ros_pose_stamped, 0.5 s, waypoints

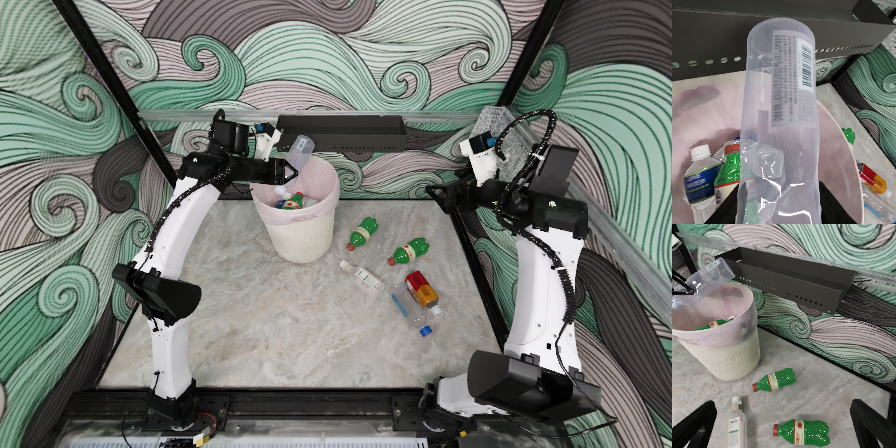R 392 -308 418, 77 53 -35, 57 -82 0, 94. L 514 71 345, 60 -59 -54, -48 -81 34, 51. Camera -59 -63 801, 65 0 -76, 0 -100 0
right_pose: {position: {x: 0.3921, y: -0.3083, z: 0.4180}, orientation: {x: -0.784, y: -0.244, z: -0.545, w: 0.170}}
right_gripper: {position: 0.0944}
left_pose: {position: {x: 0.5143, y: 0.0710, z: 0.3447}, orientation: {x: 0.864, y: -0.156, z: 0.397, w: 0.268}}
left_gripper: {position: 0.0514}

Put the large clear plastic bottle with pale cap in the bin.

right_pose: {position: {x: 0.3923, y: -0.3081, z: 0.4178}, orientation: {x: -0.784, y: -0.244, z: -0.544, w: 0.171}}
left_pose: {position: {x: 0.5237, y: 0.0468, z: 0.2657}, orientation: {x: 0.903, y: -0.136, z: 0.311, w: 0.264}}
left_gripper: {position: 0.0471}
